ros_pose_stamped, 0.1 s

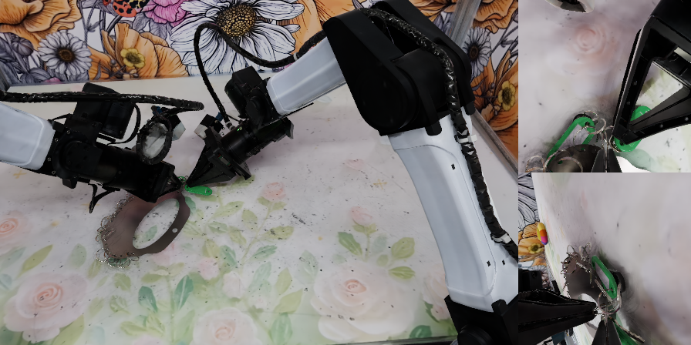R 340 61 26, -23 82 -53, 15 -51 -85, 1. L 329 96 30, 41 -49 -77, -63 -76 15, 3. Camera -137 -39 512, 71 -3 -71, -6 -100 -2
right_pose: {position: {x: 0.3403, y: 0.0607, z: 0.0258}, orientation: {x: -0.865, y: -0.122, z: 0.066, w: 0.482}}
right_gripper: {position: 0.0014}
left_pose: {position: {x: 0.3289, y: 0.0955, z: 0.0303}, orientation: {x: 0.893, y: -0.296, z: 0.289, w: 0.179}}
left_gripper: {position: 0.0026}

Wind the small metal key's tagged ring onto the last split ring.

right_pose: {position: {x: 0.3398, y: 0.0613, z: 0.0239}, orientation: {x: -0.867, y: -0.122, z: 0.067, w: 0.479}}
right_gripper: {position: 0.0000}
left_pose: {position: {x: 0.3257, y: 0.0955, z: 0.0266}, orientation: {x: 0.858, y: -0.281, z: 0.374, w: 0.213}}
left_gripper: {position: 0.0000}
